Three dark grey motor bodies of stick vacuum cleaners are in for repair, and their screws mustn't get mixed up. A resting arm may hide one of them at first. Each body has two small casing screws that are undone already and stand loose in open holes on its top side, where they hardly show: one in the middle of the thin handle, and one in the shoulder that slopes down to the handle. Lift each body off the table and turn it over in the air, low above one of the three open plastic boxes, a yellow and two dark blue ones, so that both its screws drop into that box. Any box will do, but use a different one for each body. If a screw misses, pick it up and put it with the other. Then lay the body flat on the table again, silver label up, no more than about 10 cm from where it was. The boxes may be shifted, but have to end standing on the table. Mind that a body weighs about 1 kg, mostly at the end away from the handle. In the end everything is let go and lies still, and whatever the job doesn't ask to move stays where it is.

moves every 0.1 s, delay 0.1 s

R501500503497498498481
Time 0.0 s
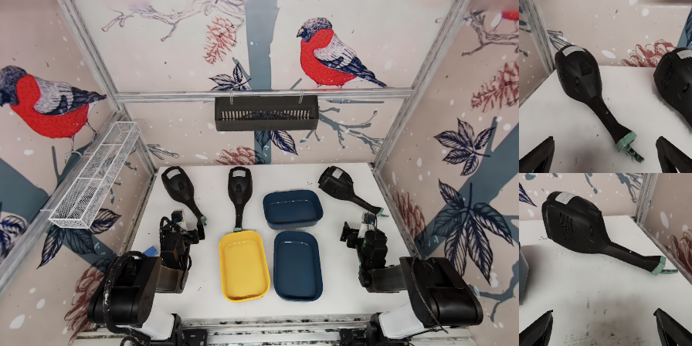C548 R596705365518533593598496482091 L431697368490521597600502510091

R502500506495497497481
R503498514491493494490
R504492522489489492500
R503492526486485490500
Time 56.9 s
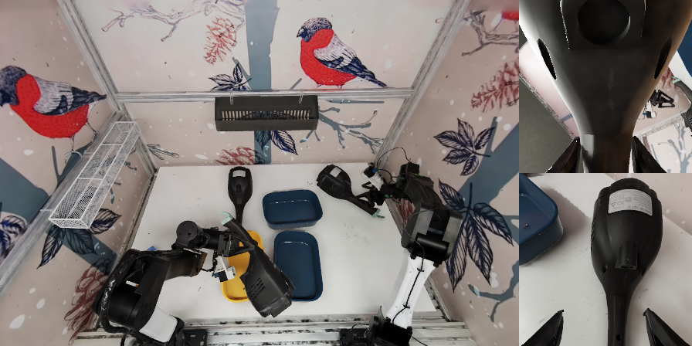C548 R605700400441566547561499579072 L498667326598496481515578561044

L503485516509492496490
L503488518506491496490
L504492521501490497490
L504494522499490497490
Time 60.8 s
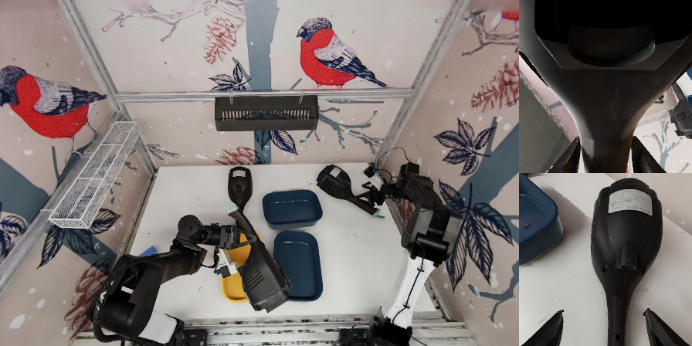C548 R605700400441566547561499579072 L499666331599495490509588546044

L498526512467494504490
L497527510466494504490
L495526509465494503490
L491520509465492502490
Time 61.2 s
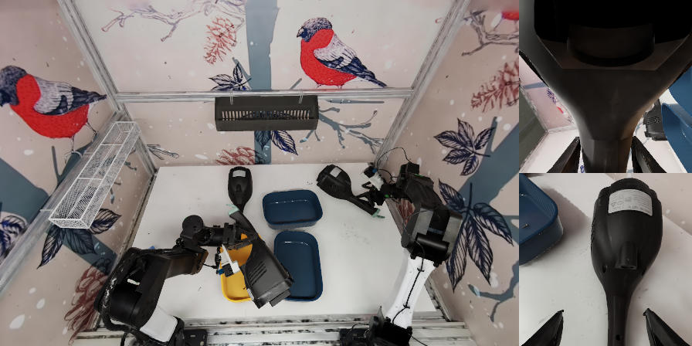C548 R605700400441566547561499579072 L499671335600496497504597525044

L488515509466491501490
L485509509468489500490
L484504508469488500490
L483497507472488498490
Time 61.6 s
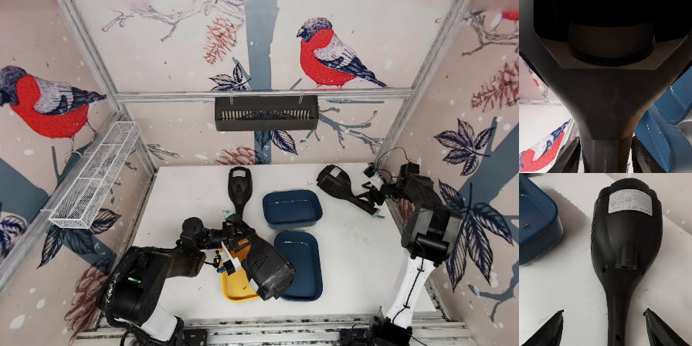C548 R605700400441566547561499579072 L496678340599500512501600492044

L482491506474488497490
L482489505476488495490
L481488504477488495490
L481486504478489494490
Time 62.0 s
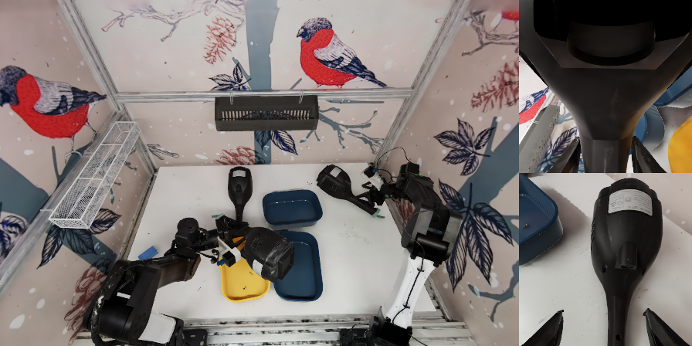C548 R605700400441566547561499579072 L491679346594506532505594467044

L482483504480489493490
L482481504482489491490
L484478504485489490490
L484474505488489489490
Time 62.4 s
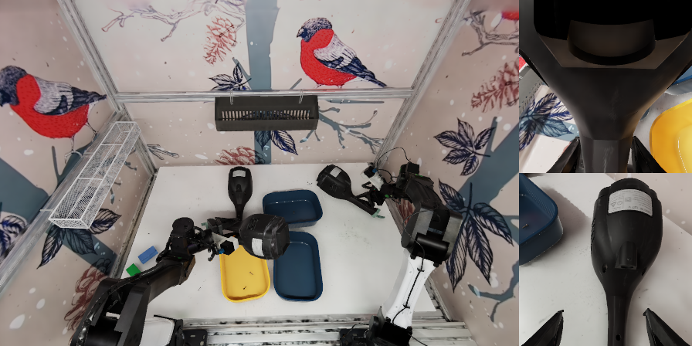C548 R605700400441566547561499579072 L483682351585516550517582445044

L485470505491490489490
L485466507494490488490
L487460509497490488490
L488454512500490487490
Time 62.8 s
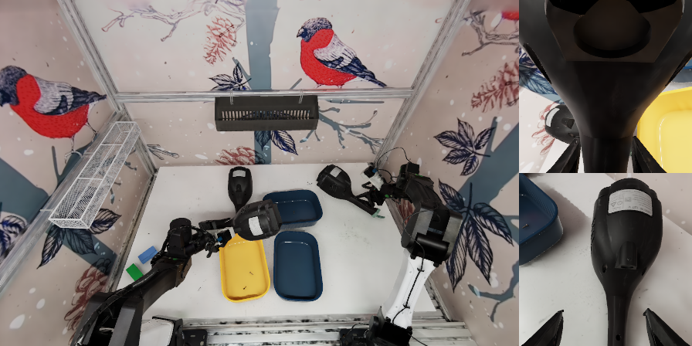C548 R605700400441566547561499579072 L475687354573529562535563431044

L489448515504490487490
L490439520508491486490
L500426519518498488490
L509416518527505489490
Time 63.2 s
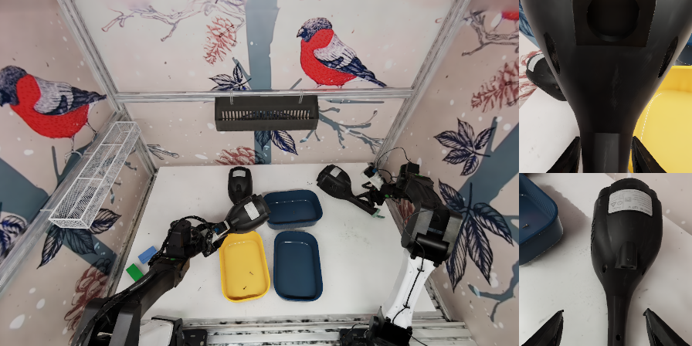C548 R605700400441566547561499579072 L466697355556547568555541427044

L517410516533511490490
L521408515537515491490
L523406515538516492490
L523405515539517492490
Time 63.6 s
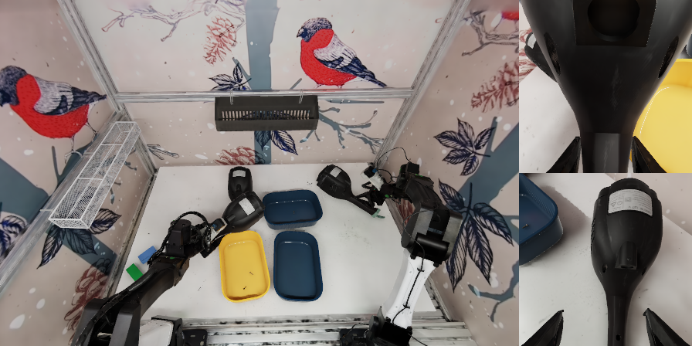C548 R605700400441566547561499579072 L464699355551552569561535429044

L523408515538517493490
L522419512535517493490
L515438513525509492490
L506457514515501490490
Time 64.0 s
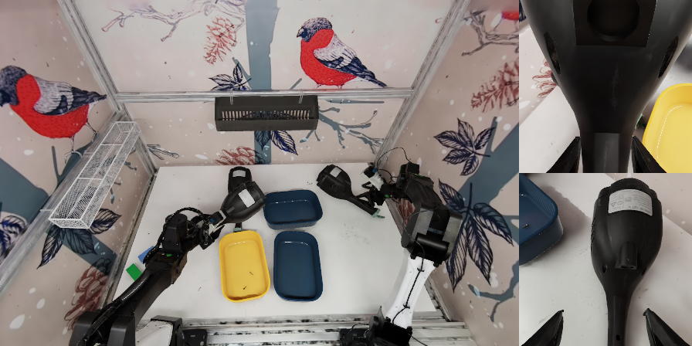C548 R605700400441566547561499579072 L465686359554540574560544433044

L496470518506493489490
L488476522501486487490
L482479527499481486490
L478484529497478486490
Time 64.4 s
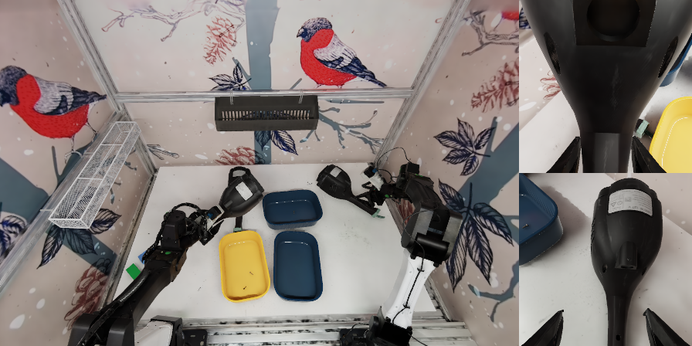C548 R605700400441566547561499579072 L464682361552538576565541436044

L477488531496476486490
L477492532496475487490
L476492533498475487490
L477491534500475488490
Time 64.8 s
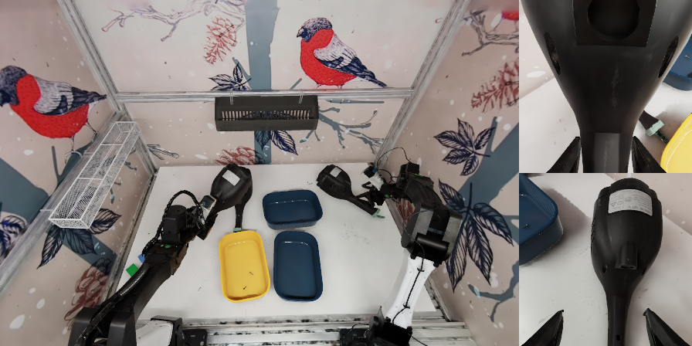C548 R605700400441566547561499579072 L456684367534546582583525450044

L477488535502475488490
L477485538505474489490
L476482540507473490490
L476481542509472491490
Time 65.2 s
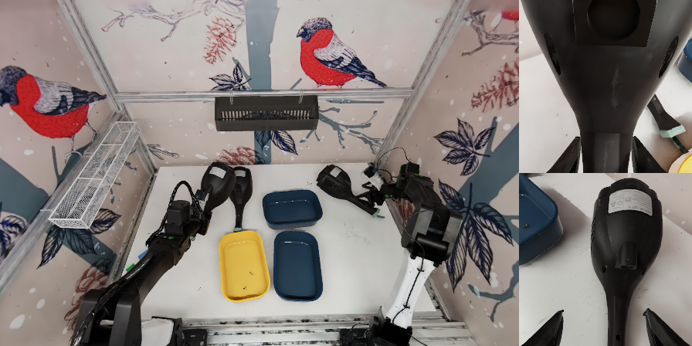C548 R605700400441566547561499579072 L449691371517557580595513470044

L474481543510471492490
L474483544511471493490
L474485543512470494490
L473487543512470496490
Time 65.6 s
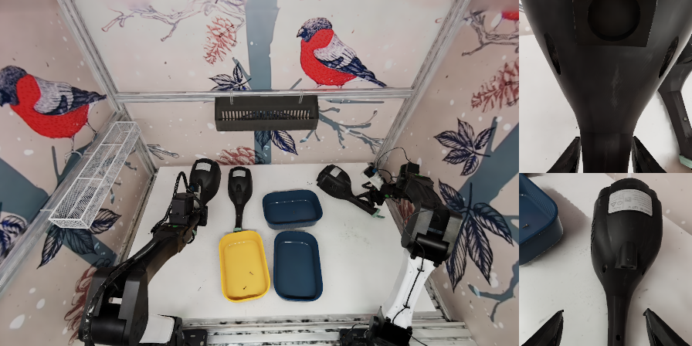C548 R605700400441566547561499579072 L442694378500563578600505496044

L472489543512469497490
L469490543513467499490
L467493542514466501490
L464497541514465503490
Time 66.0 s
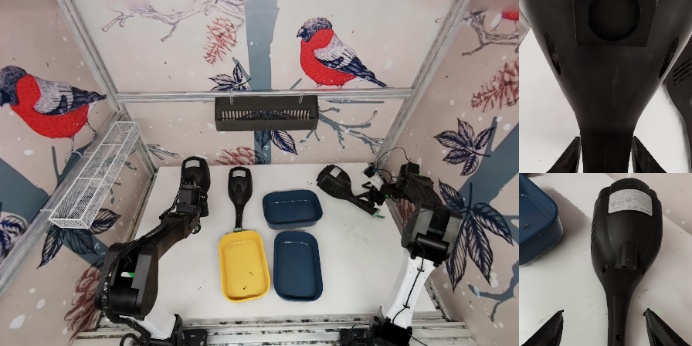C548 R605700400441566547561499579072 L437699387485567573598500520044

L461501539513464504490
L461507536512466506490
L461511530511469507490
L463509523510474509490
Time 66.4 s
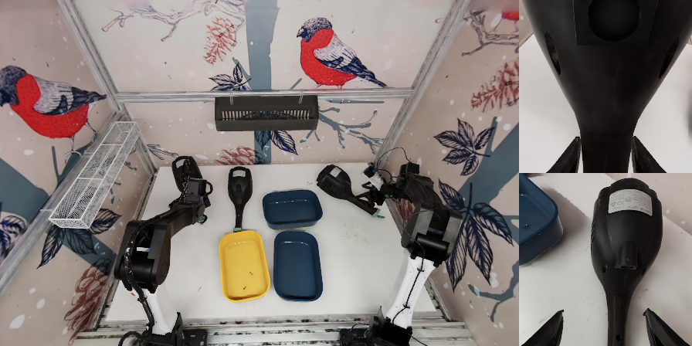C548 R605700400441566547561499579072 L432706397470568567590496544044

L467509516508479510490
L468507511508483511490
L469504509508485511490
L469501509508486512490
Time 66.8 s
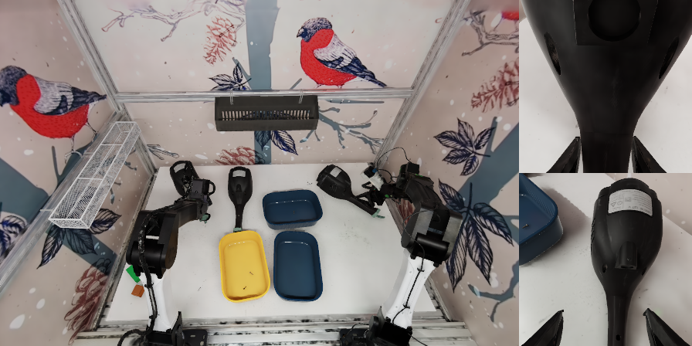C548 R605700400441566547561499579072 L431714400467570563586494552044

L471494510509487513490
L474492511509489513490
L475490511510490513490
L476491511510490513490
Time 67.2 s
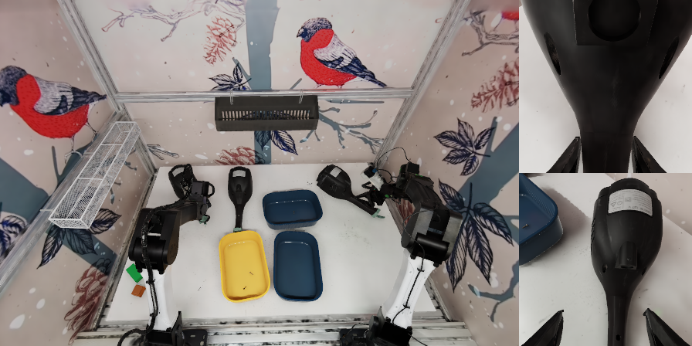C548 R605700400441566547561499579072 L429719400466573559584495554044

L476494511509490513490
L476496510509490512490
L476496510509490512490
L476493510509490512490
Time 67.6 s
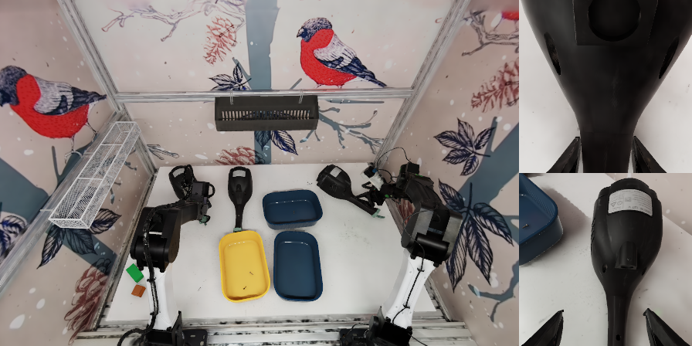C548 R605700400441566547561499579072 L428720400465573559584495555044

L477492509509491513490
L477492507508491513490
L477492506508491513490
L477492506508491513490
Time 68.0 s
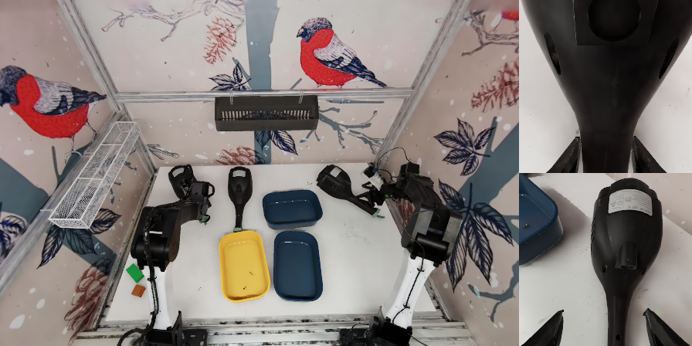C548 R605700400441566547561499579072 L428721401465573559583494555044

L477492506508491513490
L478491505508491513490
L478490503506491512490
L480489501506492512490
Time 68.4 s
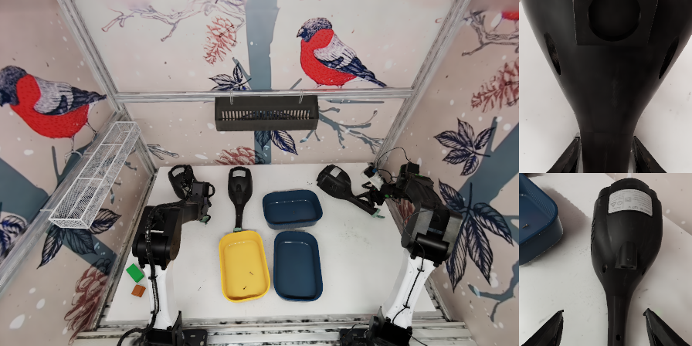C548 R605700400441566547561499579072 L427722402464571561583494556044

L481488501506492510490
L484488502506493509490
L487487503507494507490
L490487505507495505490
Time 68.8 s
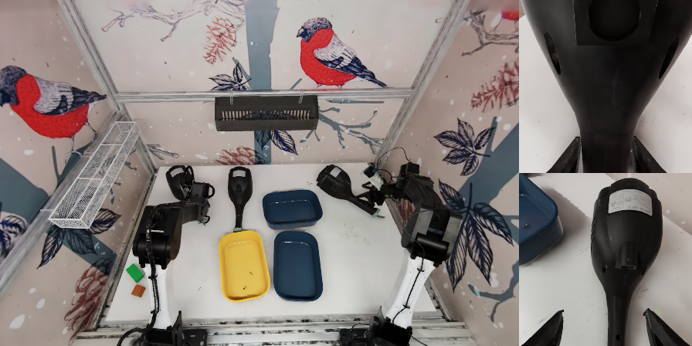C548 R605700400441566547561499579072 L425722401458569559582500558044

L493487506507496503490
L495487508508497502490
L498488509508498501490
L500488510508499500490
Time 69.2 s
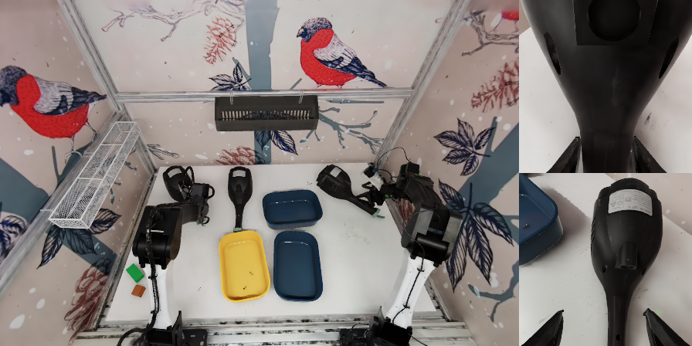C548 R605700400441566547561499579072 L423722400454567558580503560044

L501489510507499499490
L502489511507500499490
L502489511507500499490
L502489511507500499490
L502489511507500499490
L502489511507500499490
L502495511506500498490
L502500511506500498490
L502502511506500498490
L502505511505500497490
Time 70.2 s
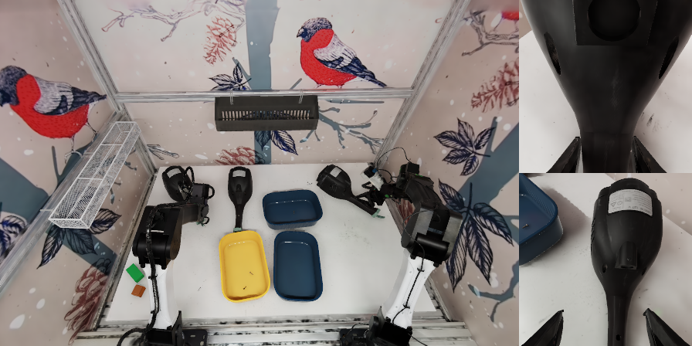C548 R605700400441566547561499579072 L422722400453567557579504561044

L502508510505500497490
L502509510504500497490
L502508510504500497490
L502509509504500497490
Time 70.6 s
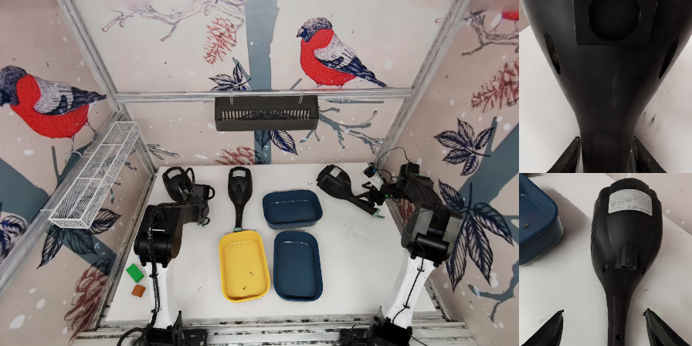C548 R605700400441566547561499579072 L422723400453567557579504561044

L502509509503500497490
L502508508503501497490
L502508507502501497490
L502508506501501497490
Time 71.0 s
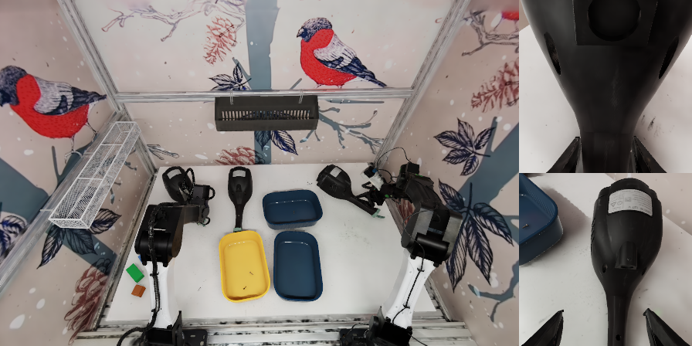C548 R605700400441566547561499579072 L422724401452566558579502562044

L502507506501501497490
L502507506501501497490
L503507505501501497490
L503506503501501497490
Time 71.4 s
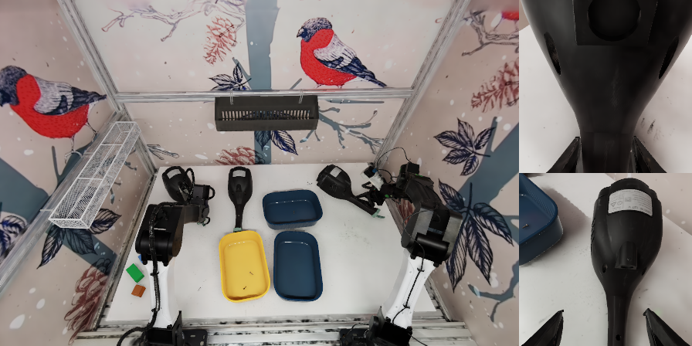C548 R605700400441566547561499579072 L422724402452565559578501562044

L504506502500502497490
L504505501499502498490
L504505500499502498490
L504504500499502498490
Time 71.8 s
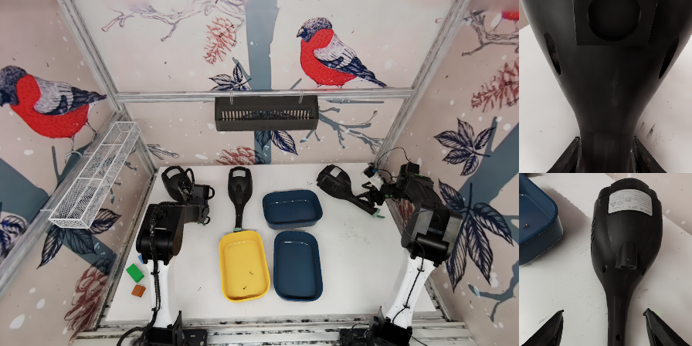C548 R605700400441566547561499579072 L421724403452565559578500563044

L504504499499502498490
L504505499498502498490
L504504498498502499490
L504504498
